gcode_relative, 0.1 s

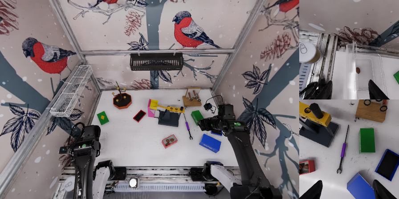R 255 -292 216, 55 15 -82, 27 -96 0, 76. L 79 431 198, 8 68 -73, 98 10 20, 52. Camera -121 34 899, 64 2 -77, 1 -100 -2

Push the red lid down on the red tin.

T1 G91 G1 X0.0 Y0.0 Z0.0 A0.0 B0.0 C0.0 S76.5
T2 G91 G1 X-0.1 Y0.0 Z-5.3 A-0.1 B0.4 C0.0 S52.0
